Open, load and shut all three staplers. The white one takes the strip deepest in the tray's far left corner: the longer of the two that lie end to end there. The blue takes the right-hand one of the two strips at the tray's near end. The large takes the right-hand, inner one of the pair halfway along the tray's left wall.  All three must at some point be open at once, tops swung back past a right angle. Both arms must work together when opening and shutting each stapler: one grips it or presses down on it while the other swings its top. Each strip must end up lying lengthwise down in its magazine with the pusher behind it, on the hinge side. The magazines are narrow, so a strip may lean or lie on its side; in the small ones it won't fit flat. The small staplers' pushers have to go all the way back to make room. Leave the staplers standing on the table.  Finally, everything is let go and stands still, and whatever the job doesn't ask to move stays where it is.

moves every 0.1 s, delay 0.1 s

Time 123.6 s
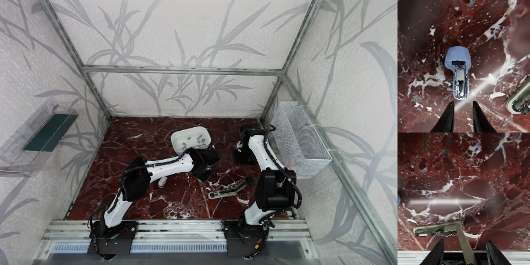C550 R557696349503600500600497500050 L508715343514597518571502430023

L491486497503501496500
L491486497503501496500
L495486499503501496500
L497486501503501496500
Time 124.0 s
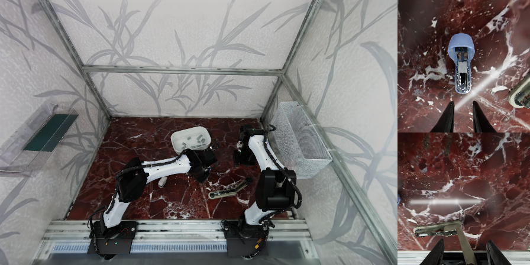C550 R557696349503600500600497500050 L505715342515597518571502430023

L499487502503501497500
L498488501502501497500
L498488501502501497500
L498488501502501497500
L498488501502501497500
L498488501502501497500
L498488501503500497500
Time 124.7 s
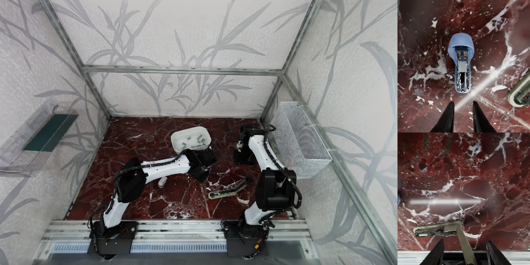C550 R557696349503600500600497500050 L505715342515597518571502430023

L498489501502500498500
L499492502
L499497502
L499498502
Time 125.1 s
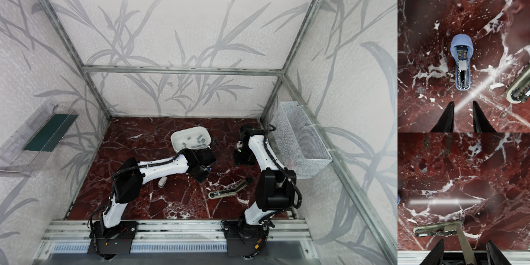C550 R557696349503600500600497500050 L505712342517597519571501430023

L499498502
L499498502
L499498502
L499498501
L500498501
L500498501
L500498500
L500498500
L500498501
L500498500
L500498500
L500498500
L500498501
L496491508
L492484515501501500500
L486482527500502500500
L483480535
L484484534500503500500
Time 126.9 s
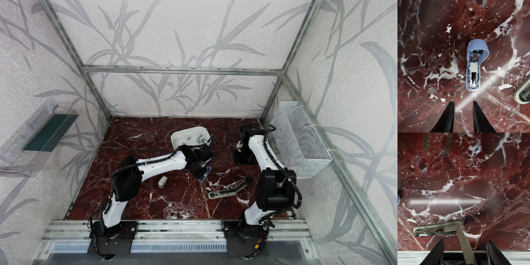C550 R557696349503600500600497500050 L502710347517597520571502430023

L483489532499505501500
L484494530498506502500
L485499528497507502500
L483506531496506503500
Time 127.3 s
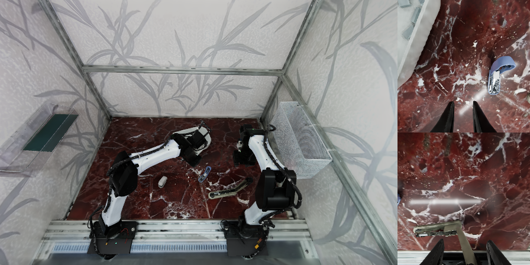C550 R557696349503600500600497500050 L496703360519596522571502429023

L482512531494507505500
L484512528494507505500
L483511529495507504500
L482510528494507504500
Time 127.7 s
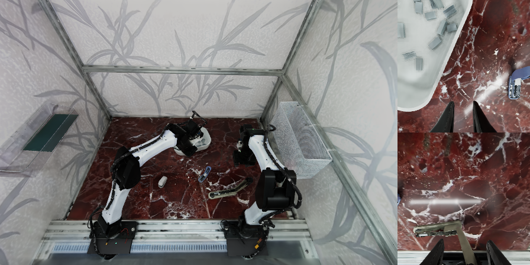C550 R557696349503600500600497500050 L490702373518596520568502427023

L483510526494506504500
L483514528494506504500
L481519526494506504500
L482521524493506504500
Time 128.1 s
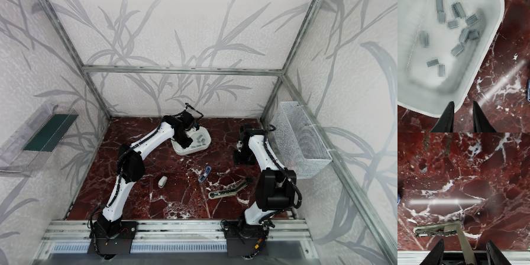C550 R557696349503600500600497500050 L484700385518596519566503425023

L486527517493505503500
L490530509493504503500
L494532501493504503500
L498529501495504502500
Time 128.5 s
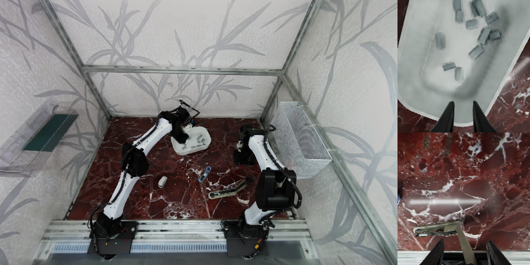C550 R557696349503600500600497500050 L479704393516597517564503424023

L501524501496503501500
L501523501496502500500
L502525500496501500500
L502528500496501500500
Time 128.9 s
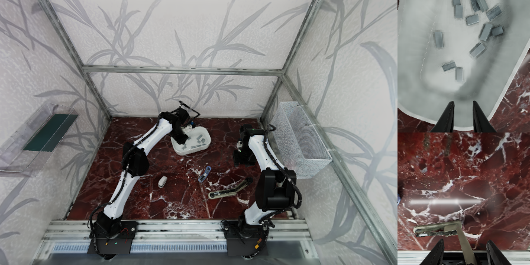C550 R557696349503600500600497500050 L478706393516597516562503422023

L502531498496501501500
L502529498496501500500
L503524499
L503518500
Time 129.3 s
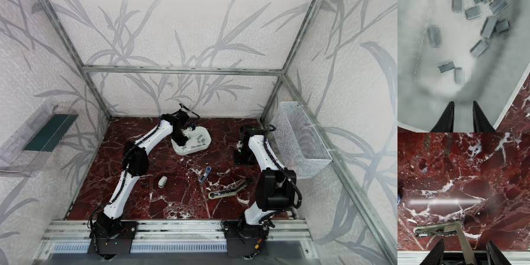C550 R557696349503600500600497500050 L478711393515598514562502422023

L503513500
L503512500
L502511499
L502511498
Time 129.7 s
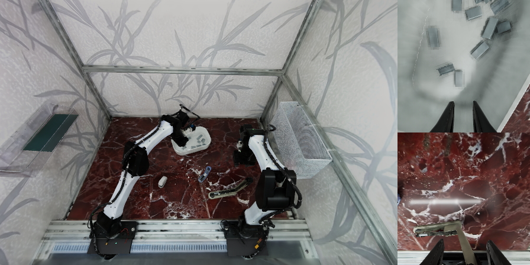C550 R557696349503600500600497500050 L478712393516598514562502422023

L502511498
L502511498
L502511498
L502511498
L502511498
L502511498
L502511498
L502511498
L502511498
L501511498
L501511499
L500511499
L499511499
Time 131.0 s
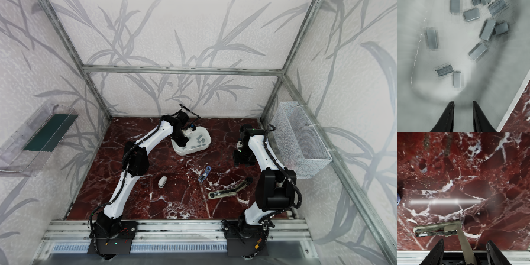C550 R557696349503600500600497500050 L479713393517598514562501421023

L499509499
L499509499
L499509499
L499508499
L499508498
L499508498
L499509498
L499513501
L500517503
L500521505
L500522506
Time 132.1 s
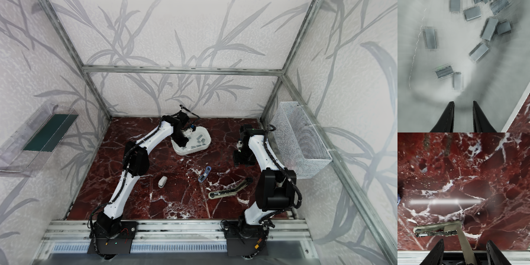C550 R557696349503600500600497500050 L479715393516598513562500421023

L501518508
L502512508
L503509508
L503508508501501499500
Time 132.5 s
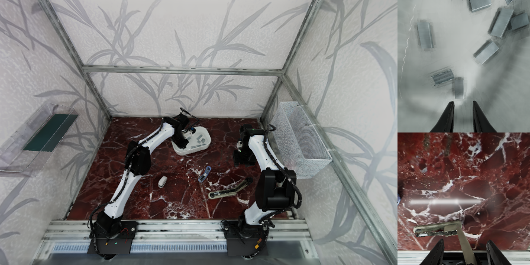C550 R557696349503600500600497500050 L478721394515598511562499421023

L503507508
L503508508
L502507507
L503505505
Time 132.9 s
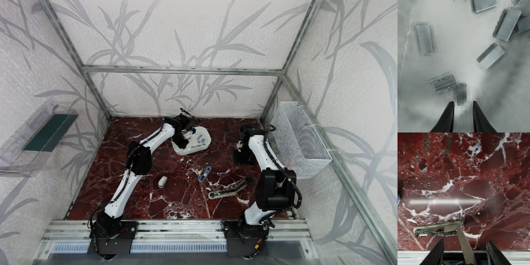C550 R557696349503600500600497500050 L478723396516598511561499421023

L502502504
L502501504
L502501503
L502501503
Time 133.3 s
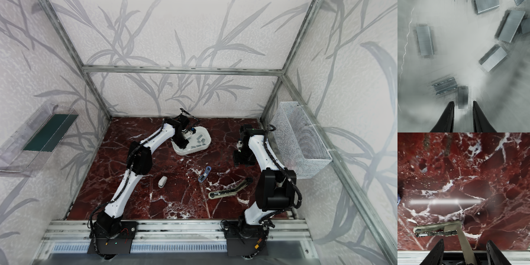C550 R557696349503600500600497500050 L479723396516598511561499421023

L502501503
L502501503
L501502502
L501503501
L501503501
L501503501
L501503501
L501503501
L501503501
L501503501
L501503501
L501503501
L501502501
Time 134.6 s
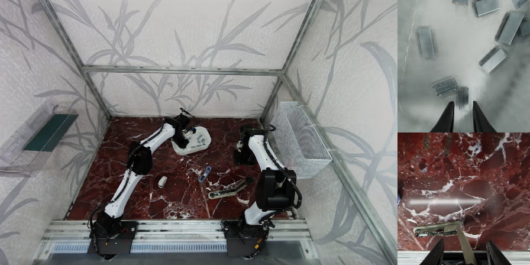C550 R557696349503600500600497500050 L479723397516598512561500421023

hold
hold
hold
hold
hold
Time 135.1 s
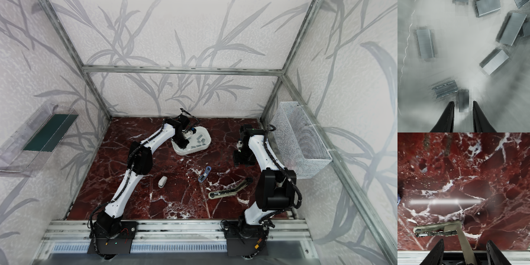C550 R557696349503600500600497500050 L479724397516598512561499421023

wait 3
L499502499
L500503499
L500504500
L500506500
L500507500
L500506500
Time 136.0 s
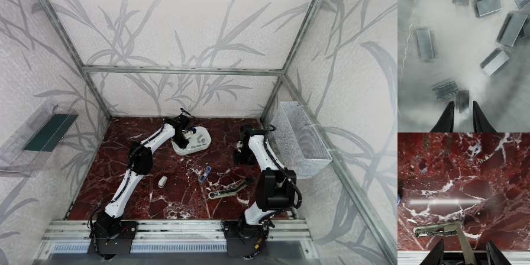C550 R557696349503600500600497500050 L479724397516598512561499421023

L500506500
L500508500
L500509499
L500509499
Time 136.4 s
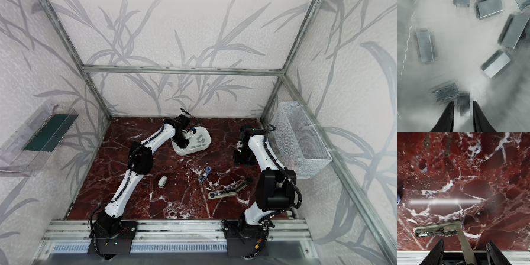C550 R557696349503600500600497500050 L479725398516598512561500421023

L499510498
L499512498
L499511497
L499509498
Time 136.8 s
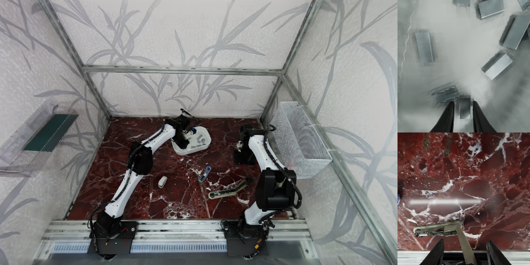C550 R557696349503600500600497500050 L480726398517598513561500421023

L499508498
L499508497
L499508497
L499508497
L499508497
L499508497
L499508497
L499507497
